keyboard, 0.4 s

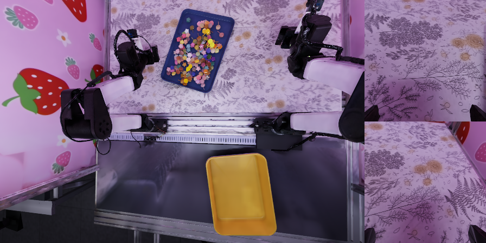R 358 616 376, 30 52 80, 95 -19 -23, 93. L -287 633 368, 2 56 83, 100 -3 0, 93. Camera 701, -17 98 2, 98 17 0

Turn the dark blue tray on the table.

R> a48 r14 w3 k9 e2 j5 x14 L> d10 r4 s15 k10 e3 j2 x13
